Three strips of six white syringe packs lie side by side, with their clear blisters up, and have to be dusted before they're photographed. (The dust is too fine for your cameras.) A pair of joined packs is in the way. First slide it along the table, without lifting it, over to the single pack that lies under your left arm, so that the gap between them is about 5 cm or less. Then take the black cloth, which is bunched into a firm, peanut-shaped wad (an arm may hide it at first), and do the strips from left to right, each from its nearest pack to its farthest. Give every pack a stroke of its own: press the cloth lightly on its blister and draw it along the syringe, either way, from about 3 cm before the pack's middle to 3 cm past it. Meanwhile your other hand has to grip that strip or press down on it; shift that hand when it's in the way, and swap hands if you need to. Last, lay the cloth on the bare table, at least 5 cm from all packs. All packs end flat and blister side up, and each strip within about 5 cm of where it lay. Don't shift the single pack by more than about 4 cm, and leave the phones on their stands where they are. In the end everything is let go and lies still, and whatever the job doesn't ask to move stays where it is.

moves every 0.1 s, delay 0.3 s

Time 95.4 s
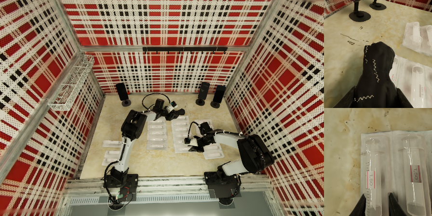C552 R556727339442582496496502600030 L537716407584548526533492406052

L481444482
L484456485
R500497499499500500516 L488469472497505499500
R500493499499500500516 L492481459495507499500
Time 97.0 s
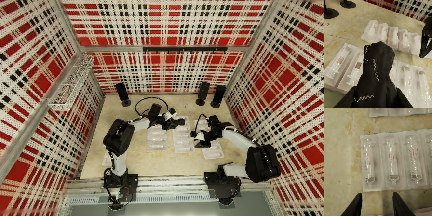C552 R567711343444583501502500600045 L533700371587549510521483404052

R528500509506493497500 L504487460498507494500
R526503511505492496500 L504486461498507494500
R527505515505492495500 L505486460498507494500
R534506523505494494500 L505489450497508494500
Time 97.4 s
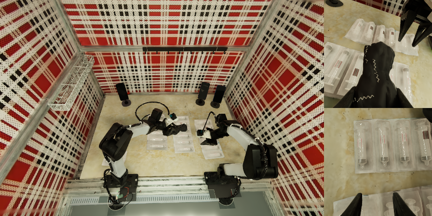C552 R576709348445583506500493600045 L535700360588547504515480403052

R527505517504495495500 L504489460498507495500
R522506519503494496500 L504489462498507495500
R520507524501495497500 L504489461498506495500
R522508530500496498500 L504491454497507495500
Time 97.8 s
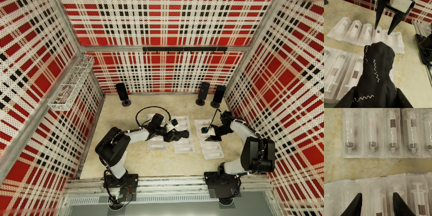C552 R585710355447585509497487599045 L536700348589545498510477403052

R518507524499497498500 L503491462498506495500
R515506518499497498500 L507492474499504496500
R512506514498497498500 L510494482499502496500
R512507513497498498500 L512496483499502497500
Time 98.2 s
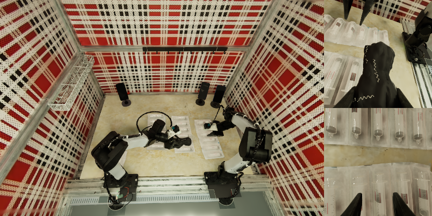C552 R590711365448585510494485599045 L538699336590542491503475403052

R511508510497498499500 L510499486
R510507506497498499500 L508501490
R509507504497498499500 L505504492499500500500
R507506503497499499500 L504505492
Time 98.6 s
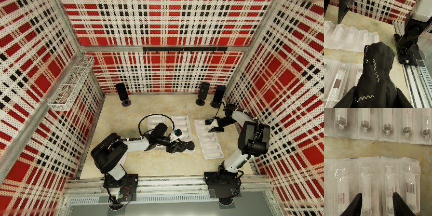C552 R593711372448585511493483598045 L542698331592539489499474403052

R507506502497499499500 L503506492
R507507502496499499500 L503506492498501500500
R507507502496499499500 L503506492
R506507500496499499500 L502505494
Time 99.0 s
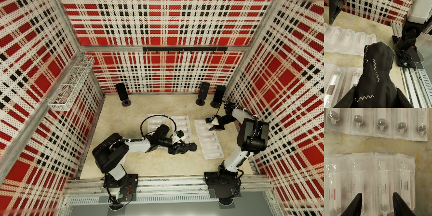C552 R594711375448585511493483598045 L545698329592538489499474403052

R505507496496499499500 L500503494
R504506494496499499500 L499502496
R504506494497498499500 L498503497
R504506495497498499500 L497503497
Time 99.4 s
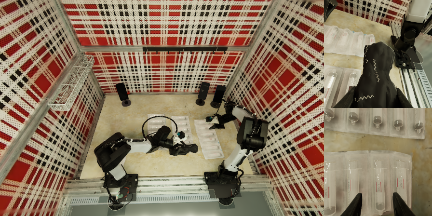C552 R595711377448585511493483598045 L546699328592537488498473404052

R503506496497499499500 L497503497
R502504497 L498503497
R501501498 L499501498
hold
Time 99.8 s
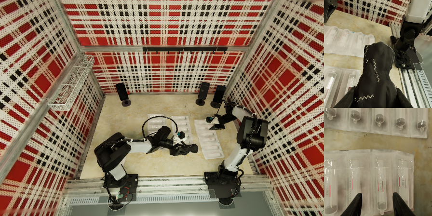C552 R596712376449585509492485599045 L546699328592537488498473404052

hold
hold
hold
R506501514 L513504499
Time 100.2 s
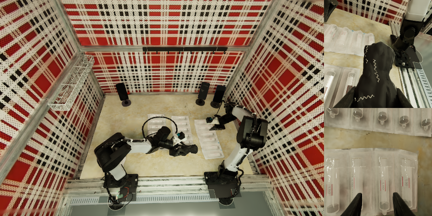C552 R596713375449586507492487599045 L546699327592538487498473404052

R512502527 L527508500
R518504539 L540510501
R513505527 L535503507
R512504524 L537496511503498496500
R512503524 L540495512503498496500
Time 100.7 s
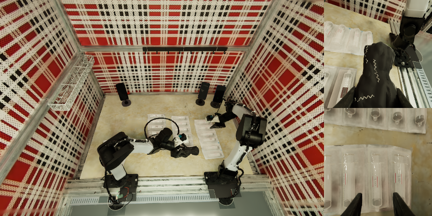C552 R600713384449586509492486599045 L551704325590540484497470405052

R516503534 L548499511503498496500
R512504524 L537499509502498497500
R498507507 L536499509502498497500
R485509494497499501500 L539498510502498497500
